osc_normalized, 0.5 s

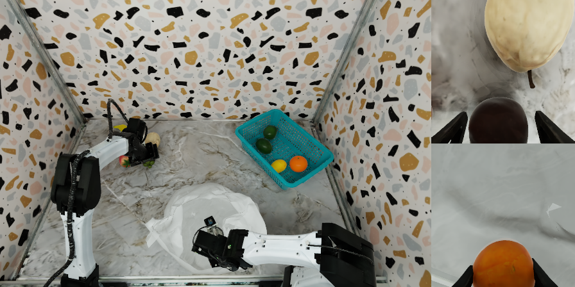R 115 -88 31, 29 10 -95, 44 -90 4, 52. L 499 209 29, 36 -12 -93, 22 -95 20, 77. Camera -121 -55 888, 63 -2 -77, -1 -100 1

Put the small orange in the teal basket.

[0.002, -0.002, -0.003, -0.004, 0.000, 0.001, 0.10, 0.000, 0.000, 0.000, 0.000, 0.000, 0.000, -0.64]
